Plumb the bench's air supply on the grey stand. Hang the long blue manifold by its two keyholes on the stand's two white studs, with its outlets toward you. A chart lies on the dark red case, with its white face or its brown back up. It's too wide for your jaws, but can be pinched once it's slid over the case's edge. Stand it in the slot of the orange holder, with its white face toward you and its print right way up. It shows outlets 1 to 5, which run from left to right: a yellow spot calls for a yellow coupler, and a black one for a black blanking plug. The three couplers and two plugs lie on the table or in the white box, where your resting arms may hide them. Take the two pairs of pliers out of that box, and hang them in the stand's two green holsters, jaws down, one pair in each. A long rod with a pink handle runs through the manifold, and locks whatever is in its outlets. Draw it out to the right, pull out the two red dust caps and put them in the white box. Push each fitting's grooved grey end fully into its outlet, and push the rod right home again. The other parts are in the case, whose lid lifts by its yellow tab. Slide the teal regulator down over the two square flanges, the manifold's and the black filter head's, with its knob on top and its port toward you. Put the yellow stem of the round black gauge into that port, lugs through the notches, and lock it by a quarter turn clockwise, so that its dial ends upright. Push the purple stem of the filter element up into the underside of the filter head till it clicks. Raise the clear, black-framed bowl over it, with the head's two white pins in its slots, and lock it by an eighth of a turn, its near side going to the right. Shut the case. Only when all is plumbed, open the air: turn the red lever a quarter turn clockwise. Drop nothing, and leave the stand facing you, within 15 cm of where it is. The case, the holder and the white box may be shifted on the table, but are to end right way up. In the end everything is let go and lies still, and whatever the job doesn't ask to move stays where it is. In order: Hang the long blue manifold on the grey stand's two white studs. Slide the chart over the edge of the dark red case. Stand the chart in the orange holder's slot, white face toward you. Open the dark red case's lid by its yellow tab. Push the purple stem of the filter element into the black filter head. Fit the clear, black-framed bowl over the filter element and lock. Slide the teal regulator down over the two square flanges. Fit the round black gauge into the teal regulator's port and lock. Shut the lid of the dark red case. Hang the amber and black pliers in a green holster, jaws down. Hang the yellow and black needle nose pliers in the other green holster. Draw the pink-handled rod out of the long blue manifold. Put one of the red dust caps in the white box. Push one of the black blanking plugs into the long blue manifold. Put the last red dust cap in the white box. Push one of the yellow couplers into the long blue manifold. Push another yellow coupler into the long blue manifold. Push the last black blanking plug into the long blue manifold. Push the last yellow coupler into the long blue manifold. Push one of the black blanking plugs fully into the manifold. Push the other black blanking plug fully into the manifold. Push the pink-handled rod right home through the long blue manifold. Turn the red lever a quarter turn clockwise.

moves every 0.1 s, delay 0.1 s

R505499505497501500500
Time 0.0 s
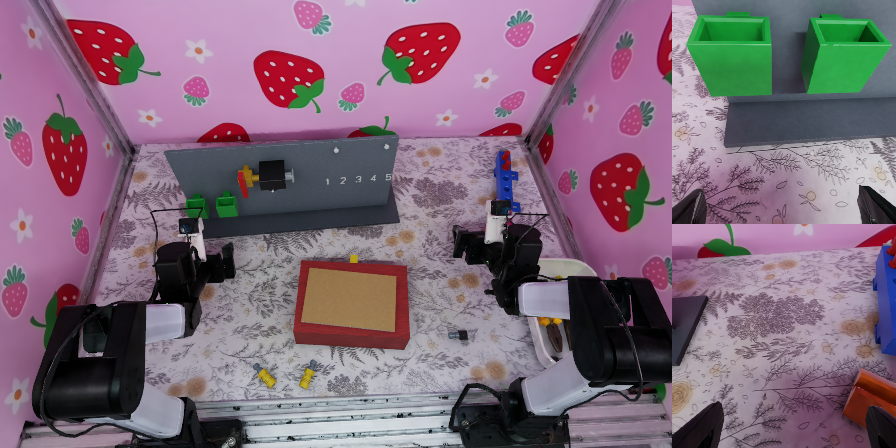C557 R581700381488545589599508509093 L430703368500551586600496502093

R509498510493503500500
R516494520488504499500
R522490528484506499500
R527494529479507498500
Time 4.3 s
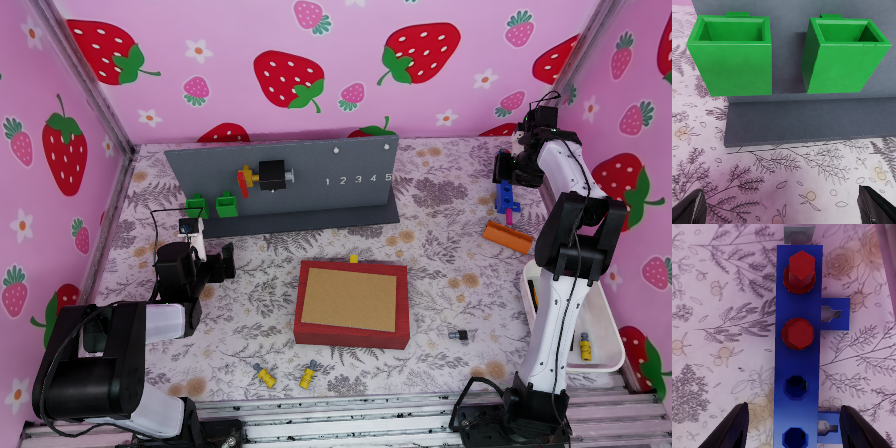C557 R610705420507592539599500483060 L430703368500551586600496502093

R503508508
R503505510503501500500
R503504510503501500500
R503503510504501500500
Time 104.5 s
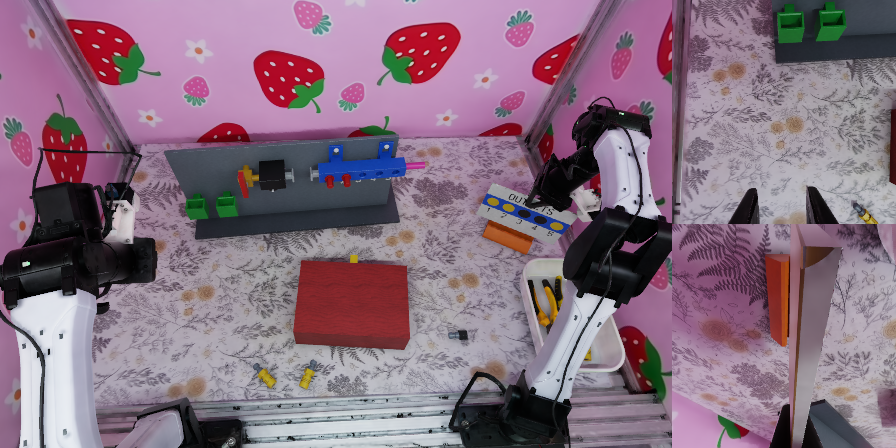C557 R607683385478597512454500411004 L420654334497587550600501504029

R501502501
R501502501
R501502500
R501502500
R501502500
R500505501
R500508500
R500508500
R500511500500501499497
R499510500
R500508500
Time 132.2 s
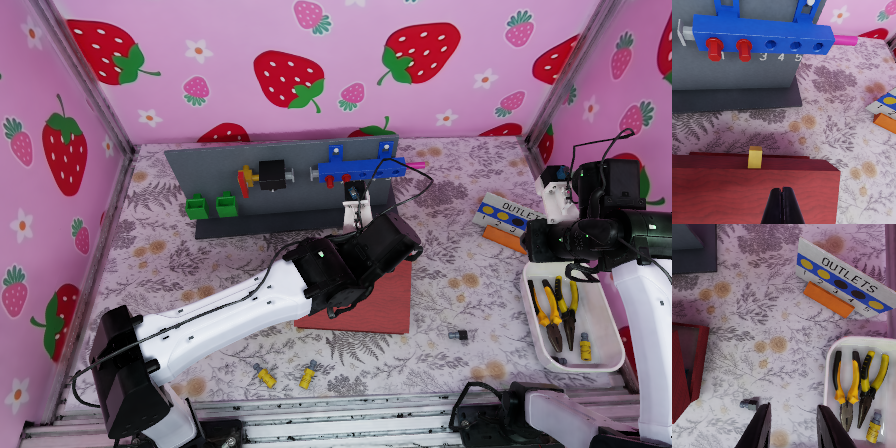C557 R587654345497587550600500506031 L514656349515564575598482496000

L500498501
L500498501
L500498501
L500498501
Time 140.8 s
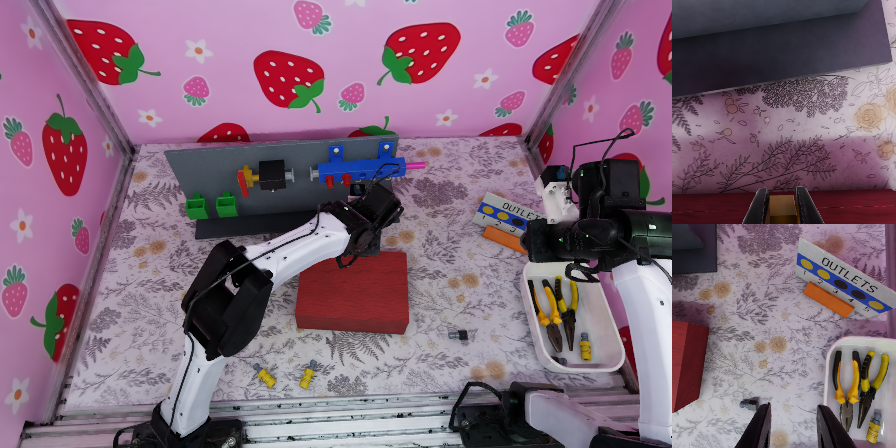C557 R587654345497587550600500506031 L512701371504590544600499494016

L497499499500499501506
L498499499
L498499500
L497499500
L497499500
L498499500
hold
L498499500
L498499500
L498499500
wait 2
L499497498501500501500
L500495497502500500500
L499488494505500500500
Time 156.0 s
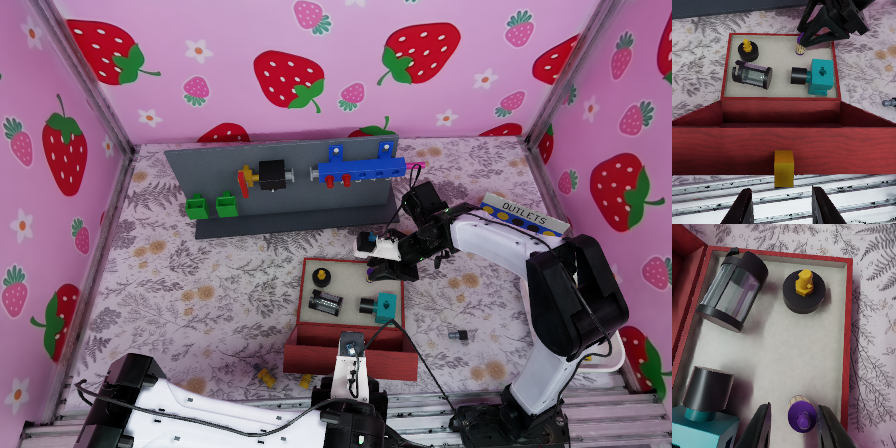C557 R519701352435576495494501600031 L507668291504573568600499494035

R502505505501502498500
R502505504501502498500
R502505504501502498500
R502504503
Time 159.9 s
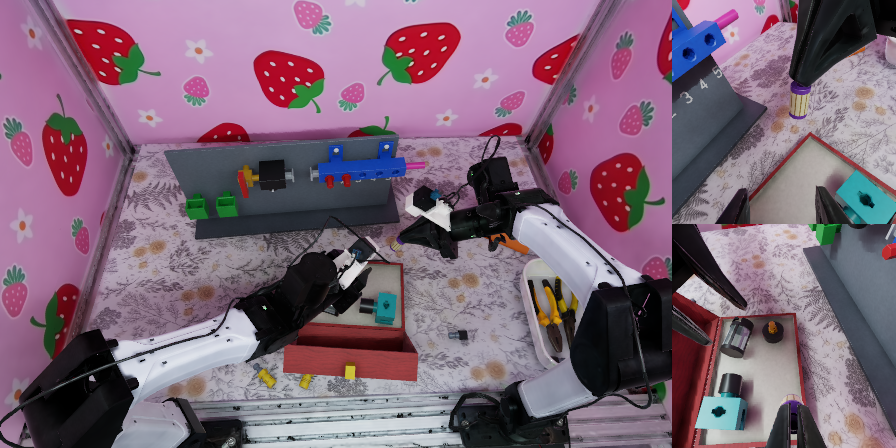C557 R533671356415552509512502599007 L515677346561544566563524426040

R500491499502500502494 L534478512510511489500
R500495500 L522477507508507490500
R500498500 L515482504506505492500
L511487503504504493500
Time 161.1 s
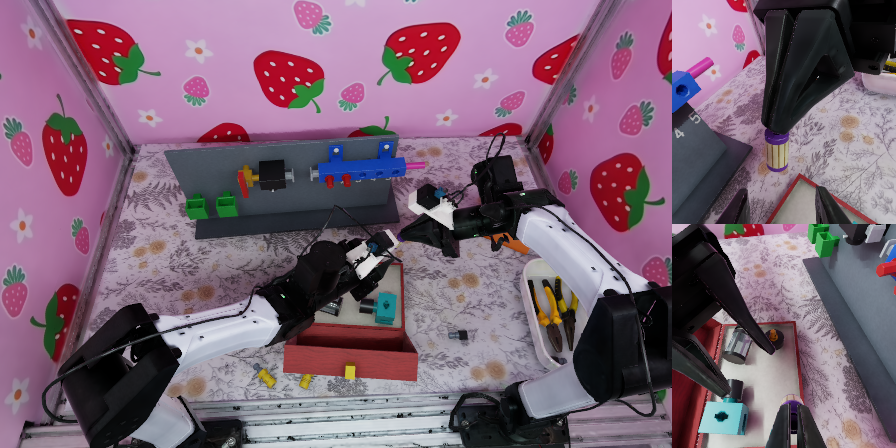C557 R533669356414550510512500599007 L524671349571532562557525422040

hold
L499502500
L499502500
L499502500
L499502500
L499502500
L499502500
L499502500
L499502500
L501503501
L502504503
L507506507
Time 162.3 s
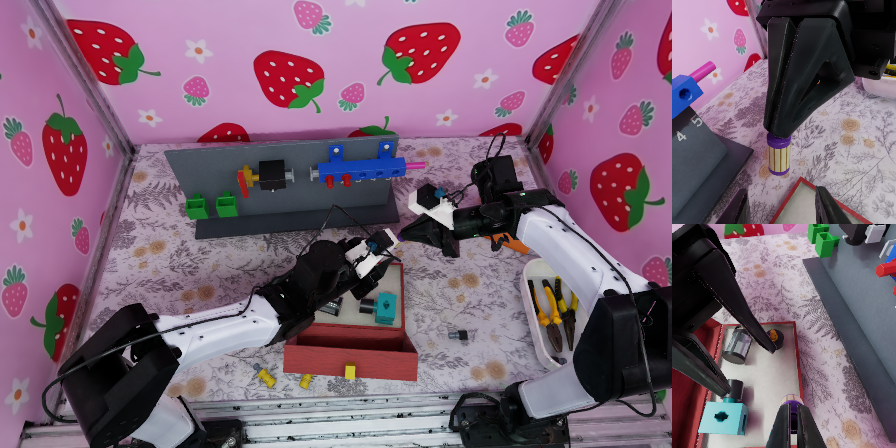C557 R533669356414550510512500599007 L525671349571532562557525422040

L511507512
L514506515
L514504514
L513500512
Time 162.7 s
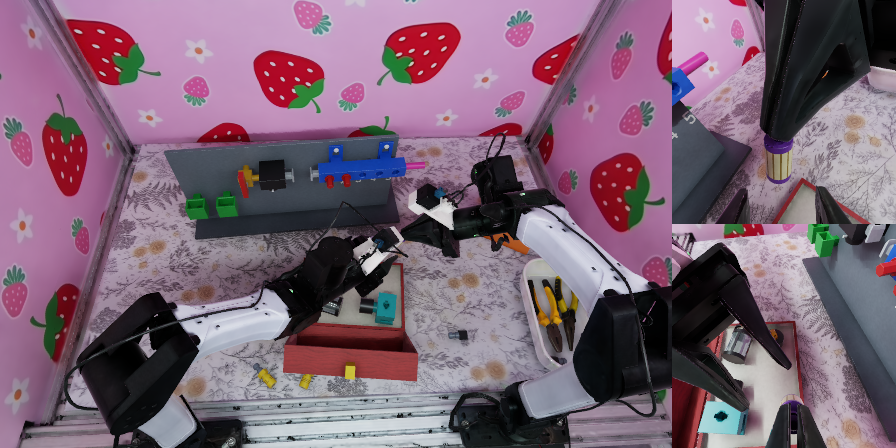C557 R533669356414551510512500599007 L528675353570535562557525422040

L511498509501501497500
L510496508501501497500
L509497507501501497500
L509498507501501497500
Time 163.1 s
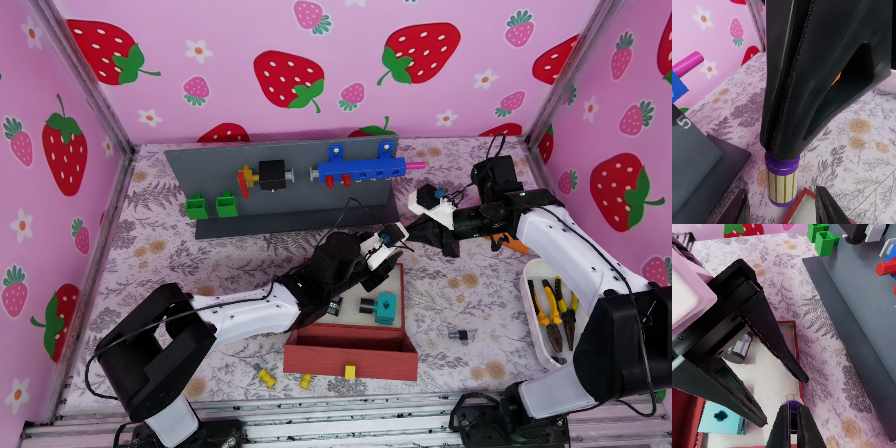C557 R533669356414551510512500599007 L530676355570534562557525422040

L508498506
L507498505
L507497505
L506496504
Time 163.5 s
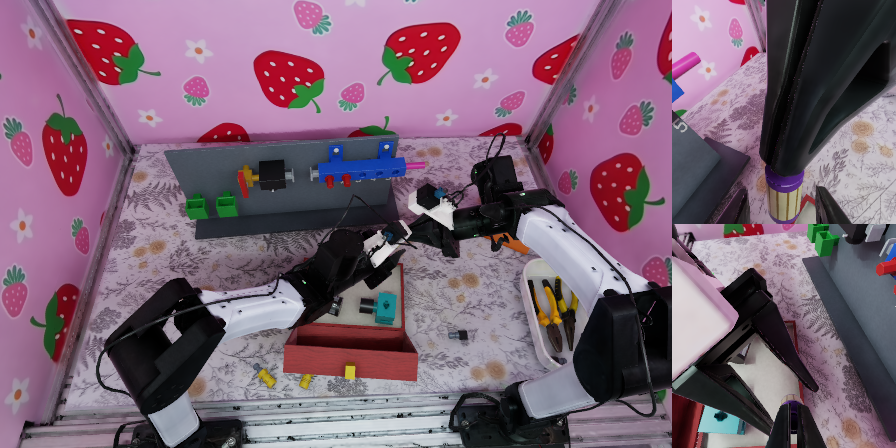C557 R533669356414551510512500599007 L532677357571534562557524422040

L505497503
L504497502
L503497501
L503496501
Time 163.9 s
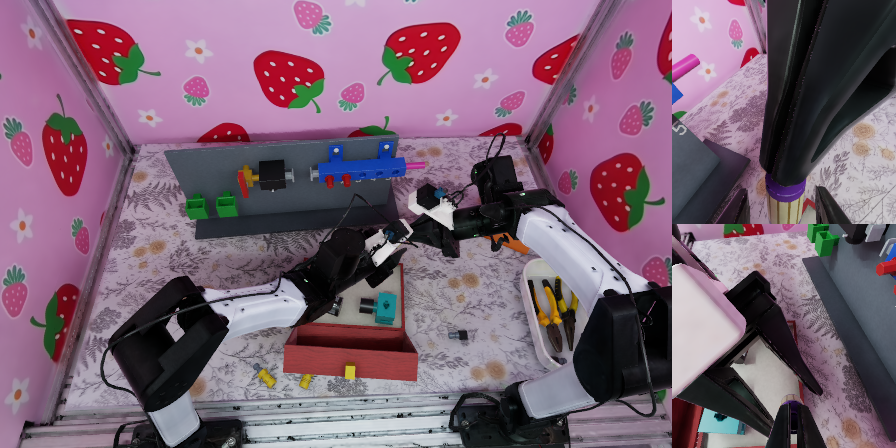C557 R533669356414551510512500599007 L532677357571534562557524422040

L503496501
L503497501
L502498501
hold
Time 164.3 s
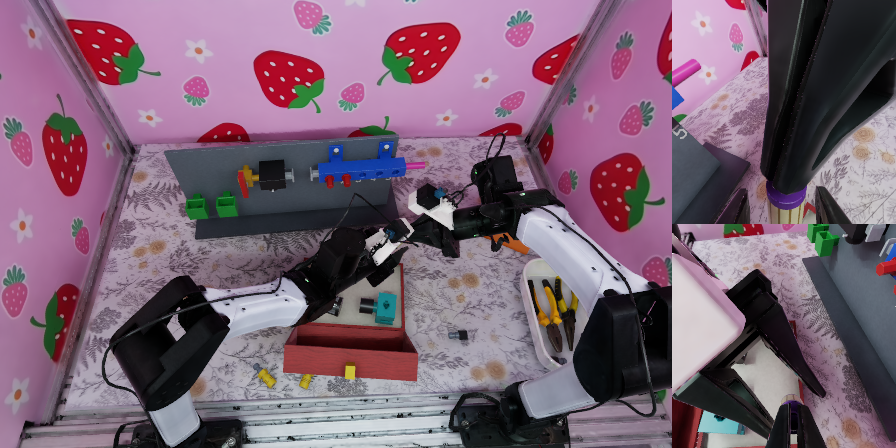C557 R533669356414551510512500599007 L533676358571532562557524422040

hold
hold
L500500500500500500460
L500500500500500500460
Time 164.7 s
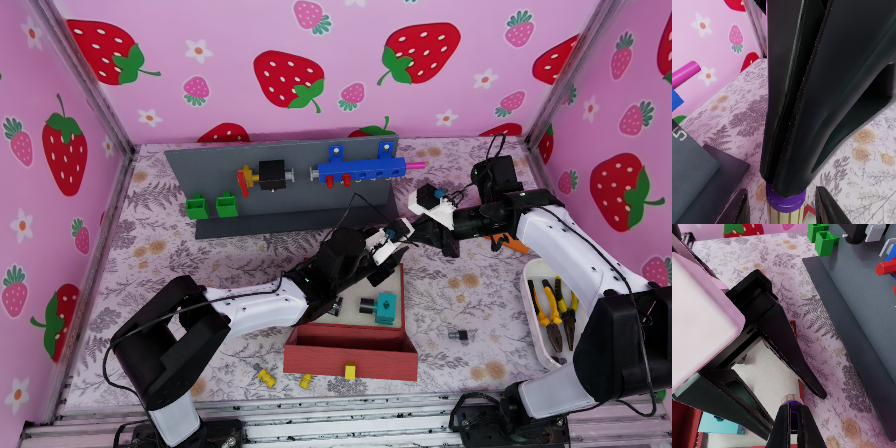C557 R533669356414551511512500599007 L533676357572532561556524421019

L500500500500499500481
L499500501500499500482
L499500501500499500482
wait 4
R500500500500500500526
R500500500500500500526
R500500500500500500519
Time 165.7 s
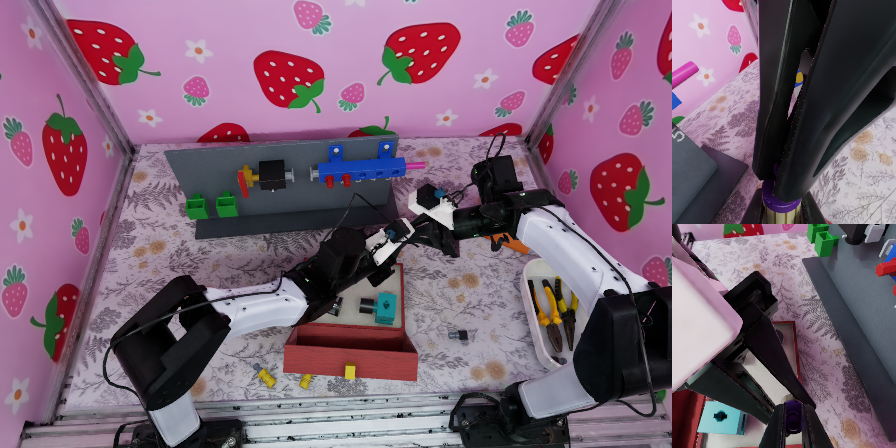C557 R533669356414551511512500599031 L533676358572532561557524421019

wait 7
R504498499
R508496499
R518490497
R525483496
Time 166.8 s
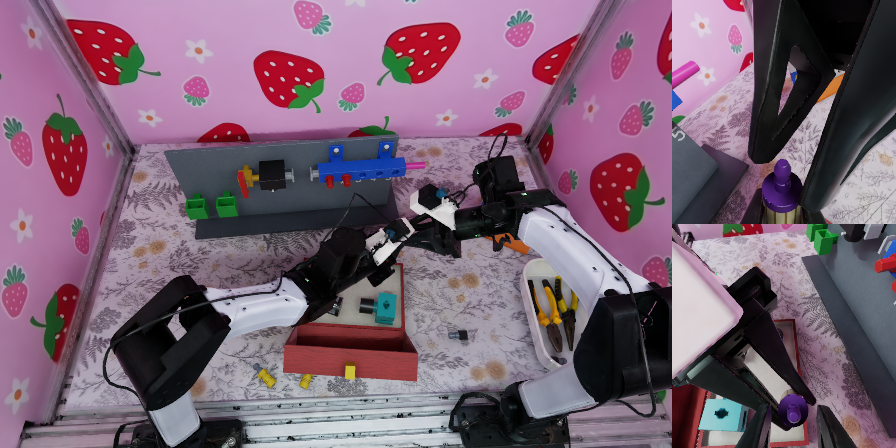C557 R536670356415552511514501599031 L533676358572532562557524421019

R533475494500503500500
R536470491499507499500
R535475487494517497500
R532480486491526494500
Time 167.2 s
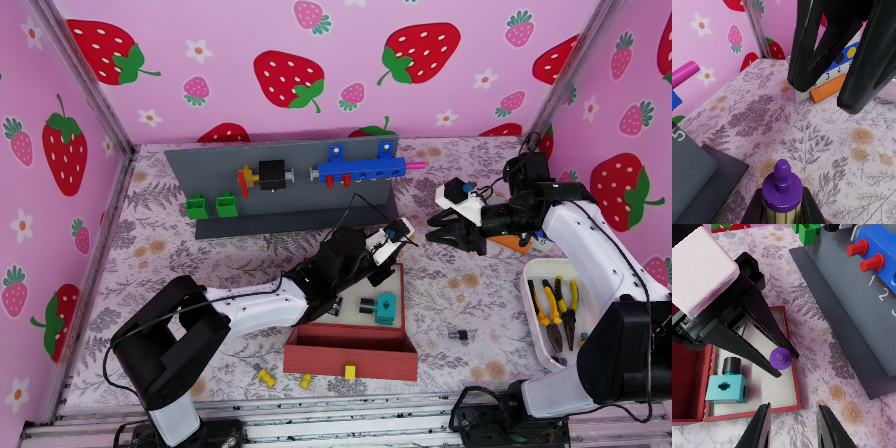C557 R548663356418554519524501597031 L533676358572532562557524421019

R531487488488533492500
R532497490484538491500
R533502496483541490500
R535503500483543490500
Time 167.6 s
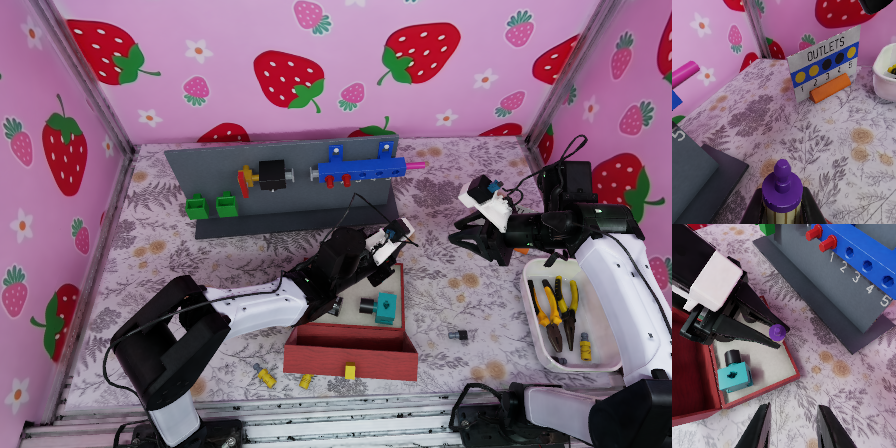C557 R555658350430561537549505587031 L533676358572532562557524421019

R537502501484544490500
R538502499484544490500
R540500496484544489500
R544495495485545489500
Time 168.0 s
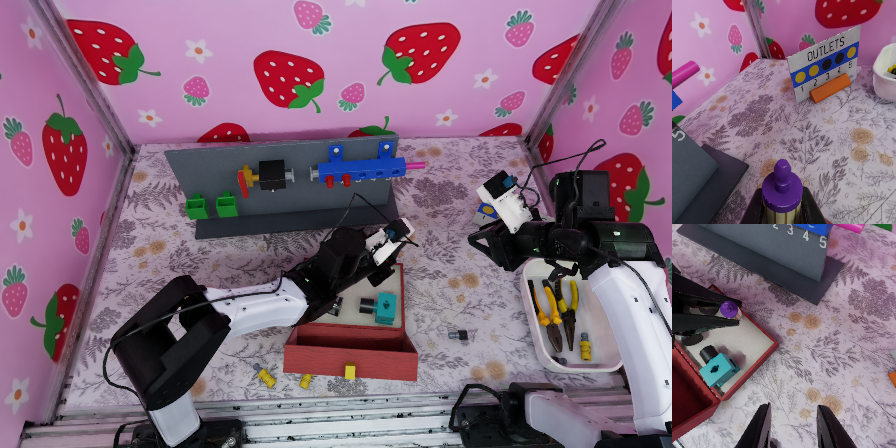C557 R566658348458576551583509555031 L533676358572532562557524421019

R552490493488544488500
R559488490489542488500
R552490489491533490500
R542492491493525493500
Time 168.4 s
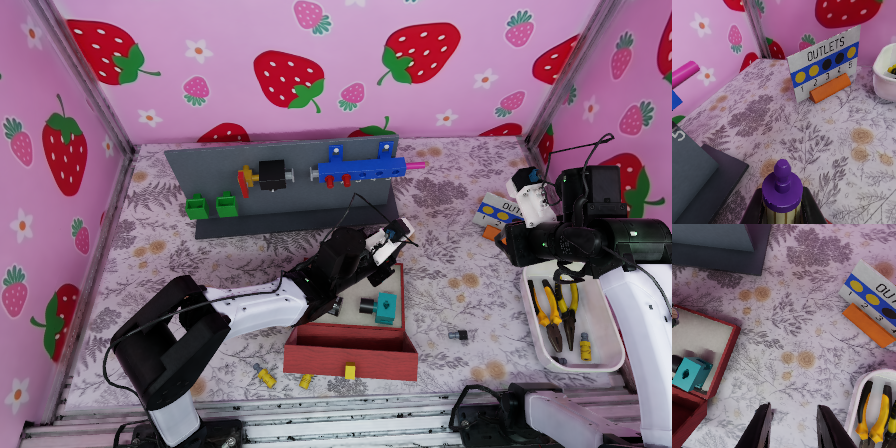C557 R581655346487584553598504518031 L533676358572532562557524421019

R525497495495515495500 L495497503500497499490
R513499499497508497500 L489492507500493498490
R507498503499504498500 L474483517501485496490
R505497505500503498500 L460473526501477493490
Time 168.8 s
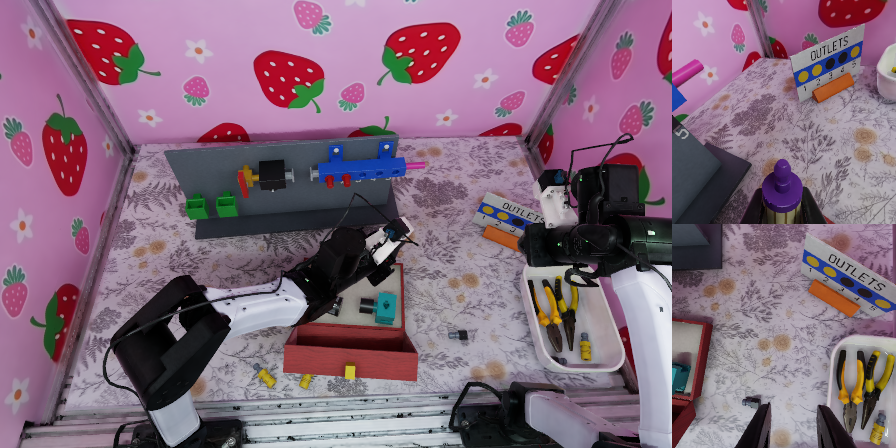C557 R586655343495587550600501507031 L532676359569532565560524424019

R504496506 L445469533502471491490
R504496506 L435471535503468489490
R503496505 L430487534502467489490
R502497503 L429501534502468489490
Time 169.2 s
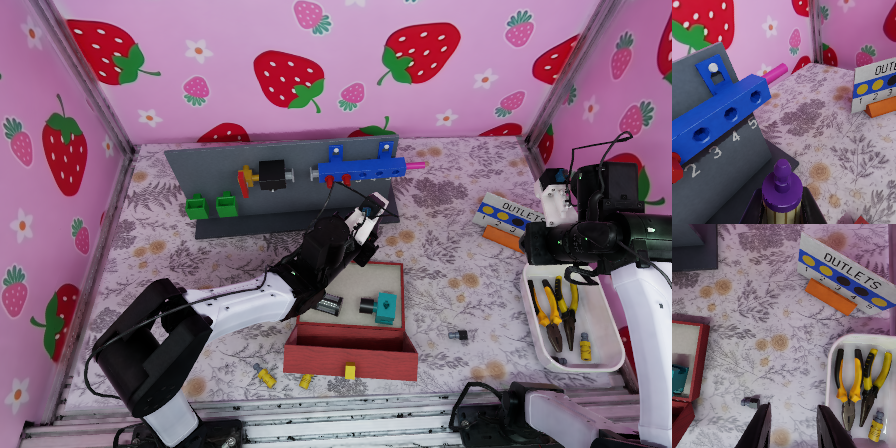C557 R586655344497587549600500505031 L515668371550524583581520446019

R501498502 L432514532503470489490
R500499502 L435520531504472489490
L440531529504475490490
L442538526504477491490
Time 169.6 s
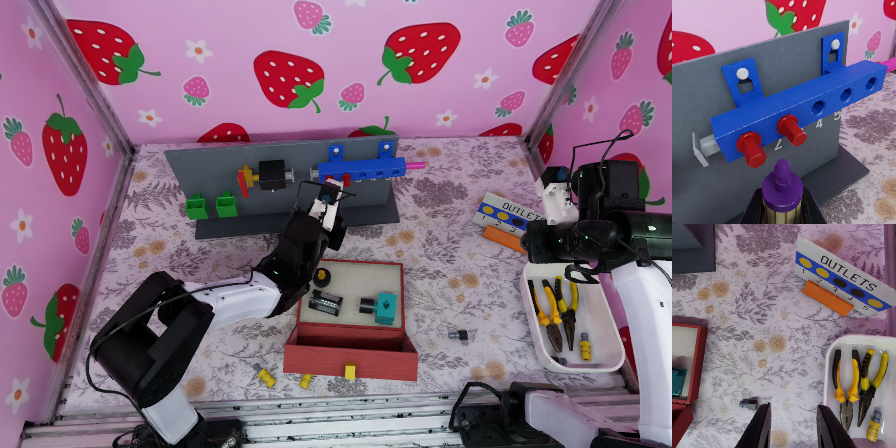C557 R587654344498587550600500505031 L495675382525519595595514472019

L444540524505479490490
L447538522506480490490
L449537520507481490490
L450537519508481490490
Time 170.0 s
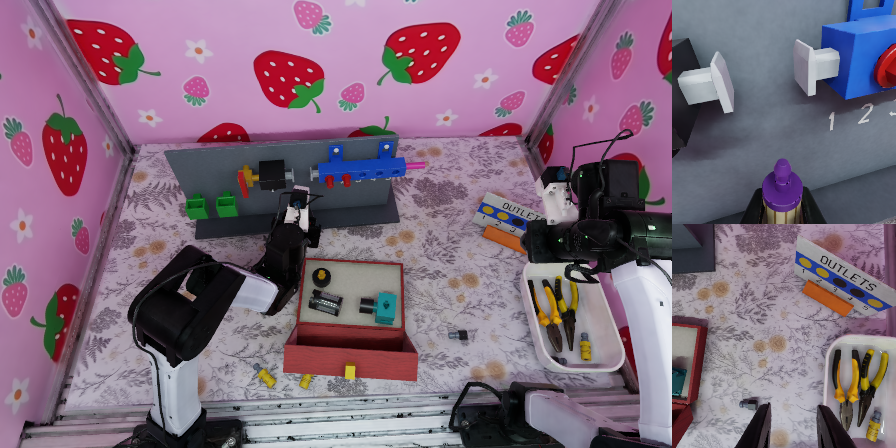C557 R587654345498587550600500505031 L478691390505516599599509494019

L457521515508484491490
L464502513508487492490
L480477509508492493490
L491466505507495494490
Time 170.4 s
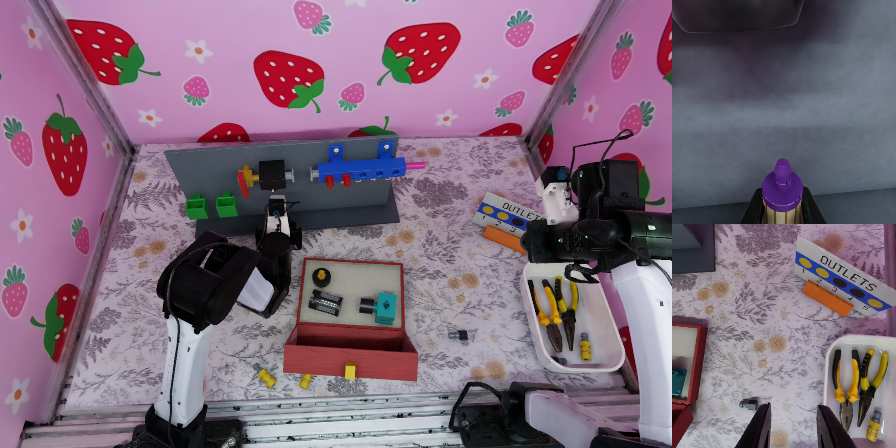C557 R587654345498587550600500505031 L466698395491512599600504508019

L497472501504498496490
L498474499502499497490
L499483499
L499492499
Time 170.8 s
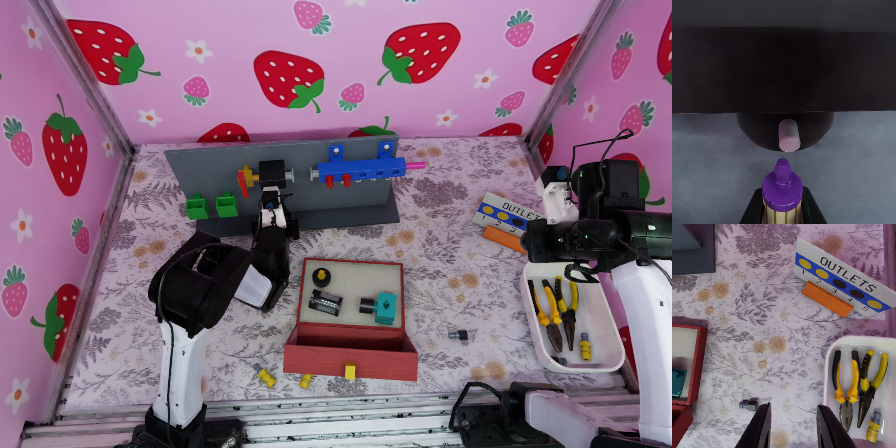C557 R587654345498587550600500505031 L466691395490508599600501510019

L499497499
L499497499
L499496499
L499495499
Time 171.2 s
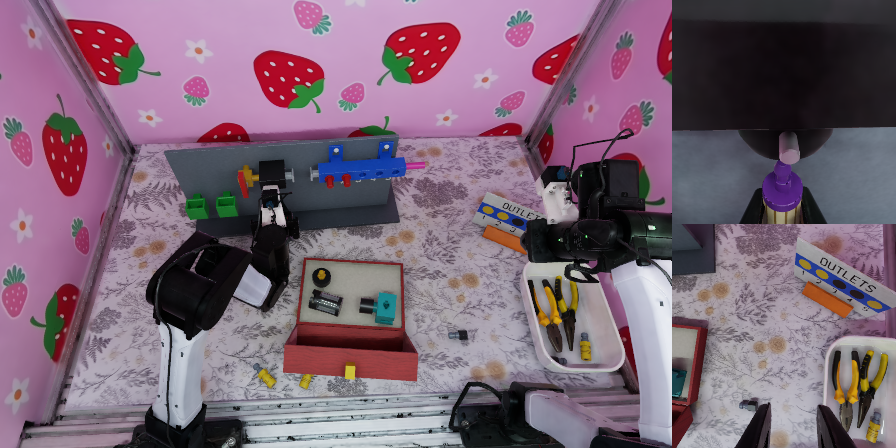C557 R587654345498587550600500505031 L466692395490509599600501510019

L499494499
L499495499
L499498499
L499502499
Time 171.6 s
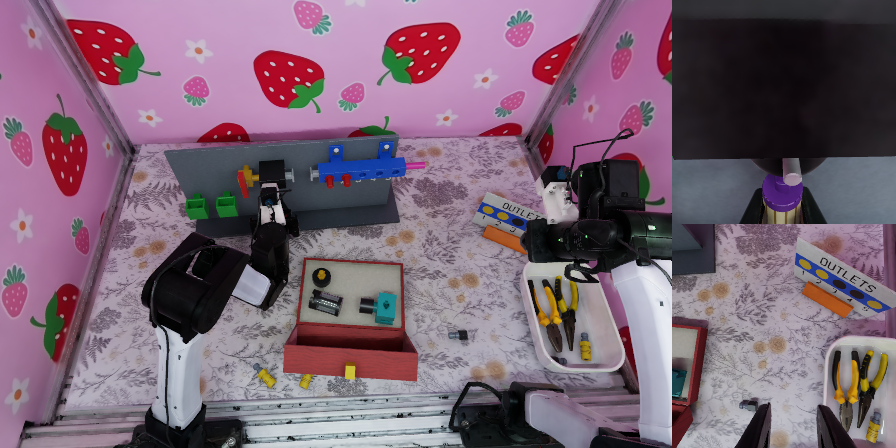C557 R587654345498587550600500505031 L466690395490509599599500510019

L499503499
L500502499
L500502499
L500502499
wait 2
L500502499
hold
L501498499500500499490
L503495499
L503494499
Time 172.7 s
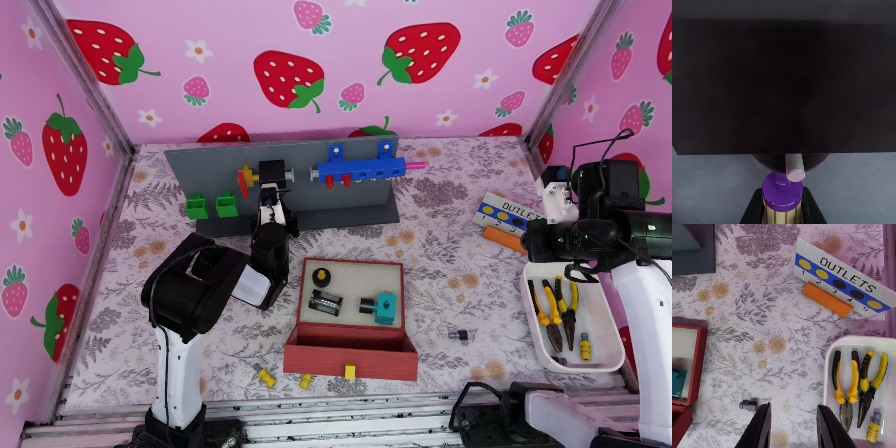C557 R587654345498586550600500505031 L465690395489510599599500511019

L503494499
L502495500
L502497500
L502498500
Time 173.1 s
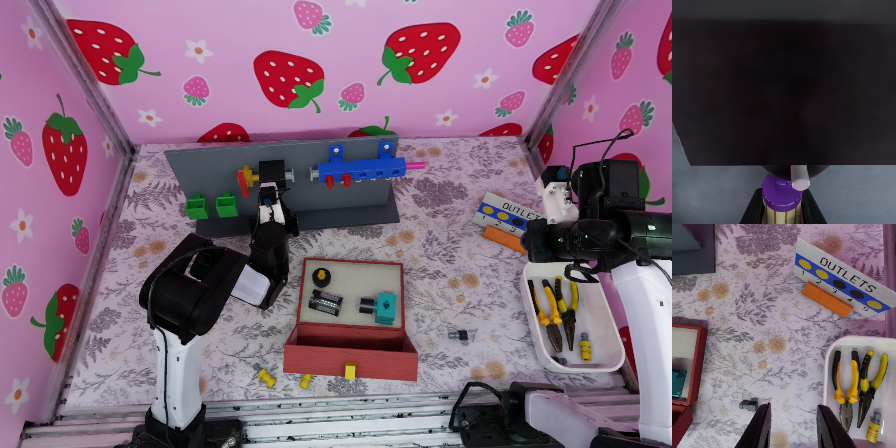C557 R587654345498586550600500505031 L465690395489510599599500511019

L502497500
L502497500
L502498500
L502499500
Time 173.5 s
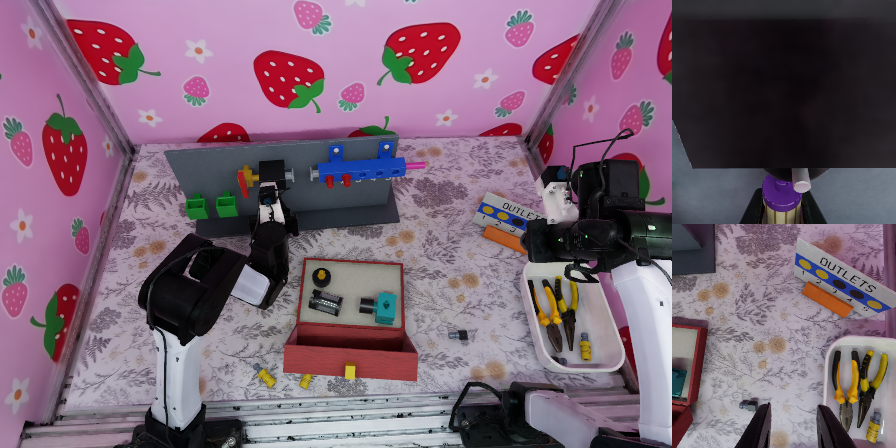C557 R587654345498586550600500505031 L465689395489510599599500511019

hold
hold
hold
hold
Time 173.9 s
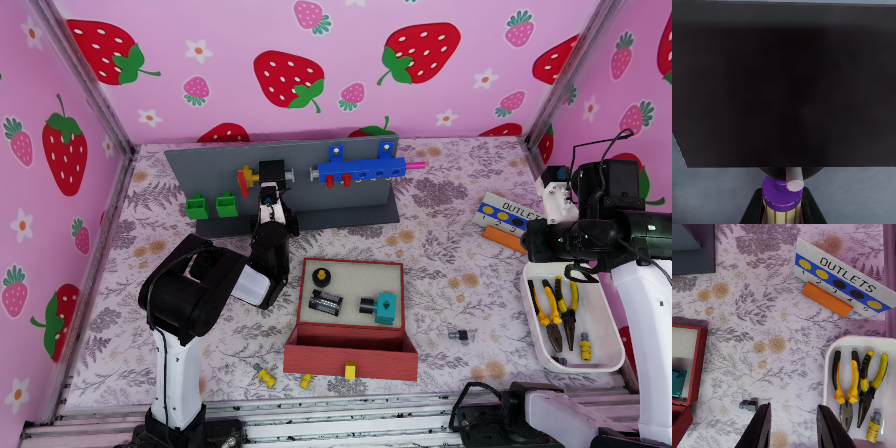C557 R587654345498586550600500505031 L466689395489510599599500511019

hold
L501497501
L503494500
L503494500
L502494501
L501496502
L500498502
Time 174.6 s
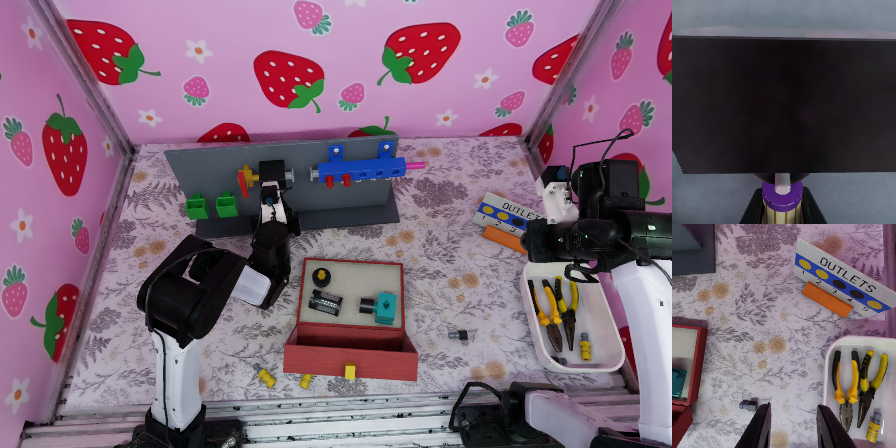C557 R587654345498586550600500505031 L466688395489510599599500511019

L500498502
L500497502
L500497502
L500498501
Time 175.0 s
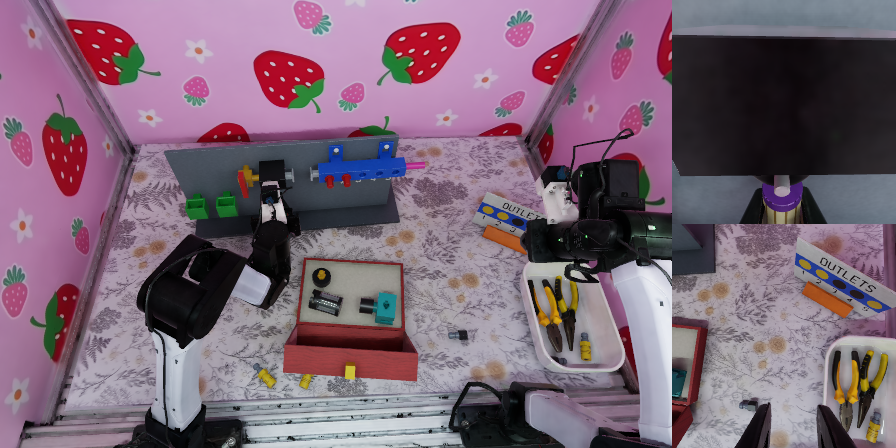C557 R587654345498586550600500505031 L466688395489510599599500511019

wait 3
L499498500
L499497500
L499494500
L499493500
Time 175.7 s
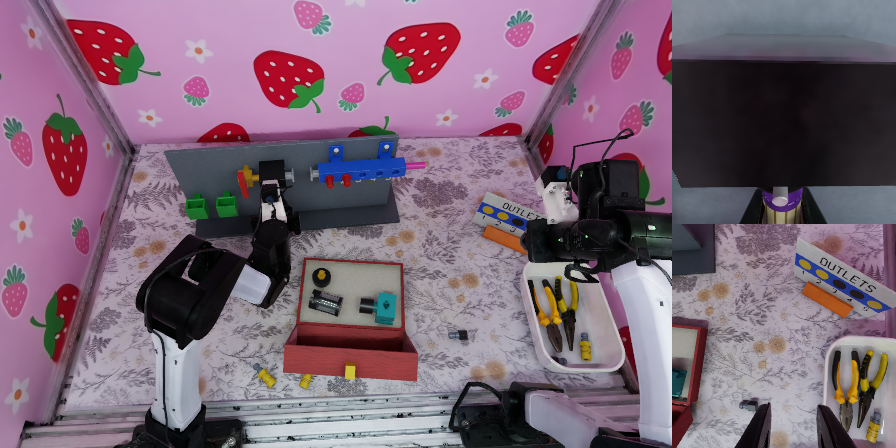C557 R587654345498586550600500505031 L467687395489509599599499511019

L499491500
L500491500
L501489501
L501488501
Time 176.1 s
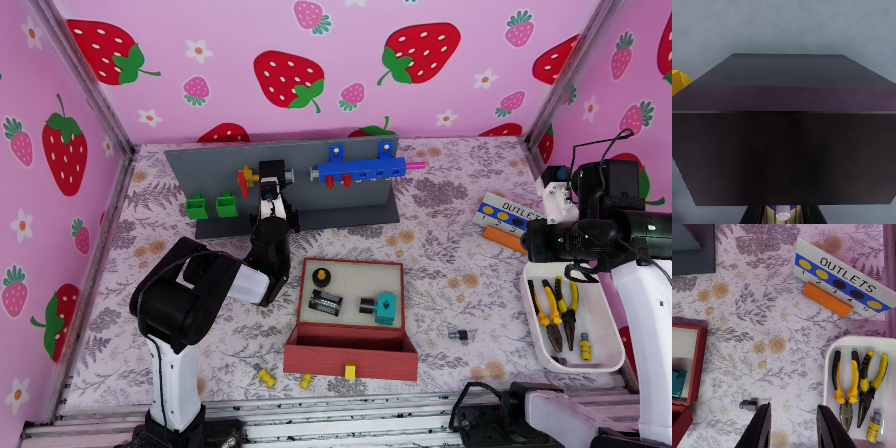C557 R587654345498586550600500505031 L466684395489510599599500511019

L500490501
L500490501
L500493501
L501493501
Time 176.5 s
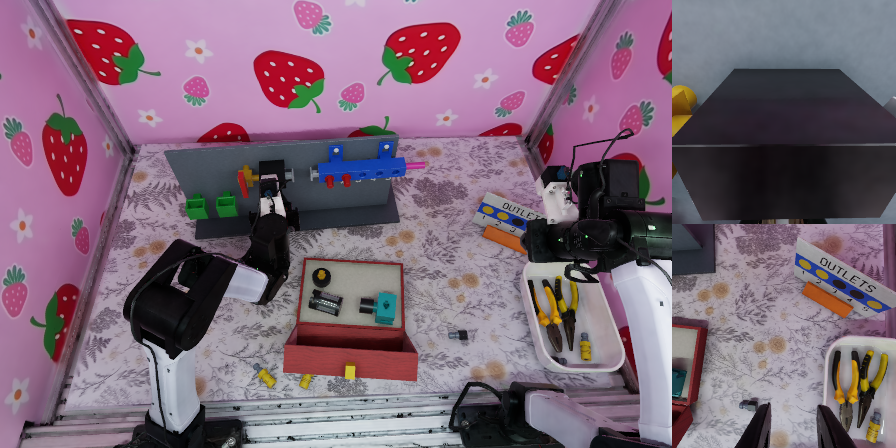C557 R587654345498586550600500505031 L466683395489511599599501511019

L501493501
L501493502
L501493502
L501493502
L502493501
L502493501
L502493501
L501493501
L501493501
L501494501
L501494501
L500496501
L500499501501500500490
L500501500
L500504500500500500490
L500506499
L500509499
L500509499
L499508499
L499508499
L499508499
L500508499
L500508499
L500508499
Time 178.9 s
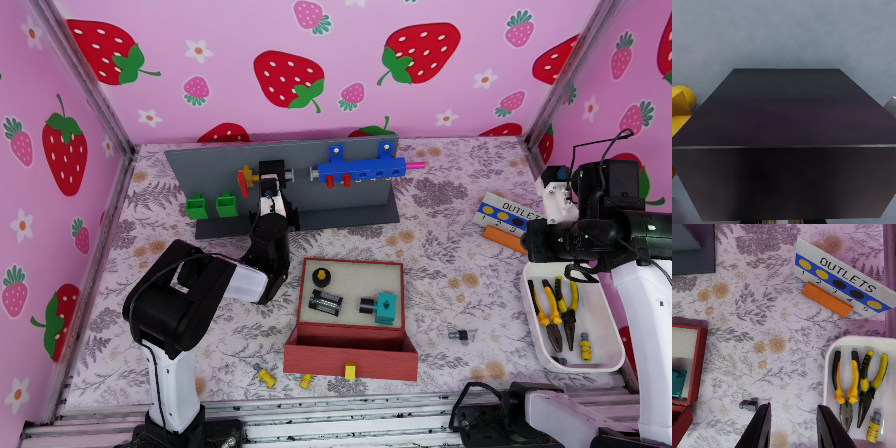C557 R587654345498586550600500505031 L466683395489511599599500511019

L499508499
L499508499
L499508498497500501490
L500508498497500501490
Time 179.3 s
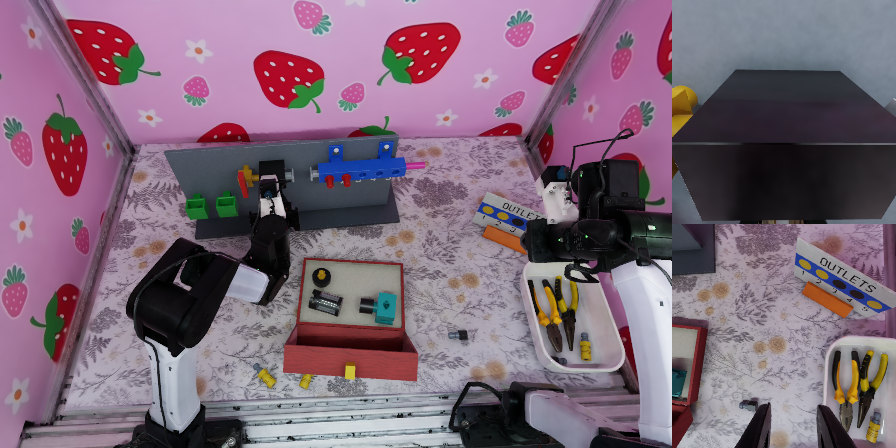C557 R587654345498586550600500505031 L466683395489509599599499511019

L500508498497500501490
L499508498497500501490
L499504499498500501490
L499500500500500500490
L500501499500500500521
L500500499500500500521
L500501499499500500518
L500505499
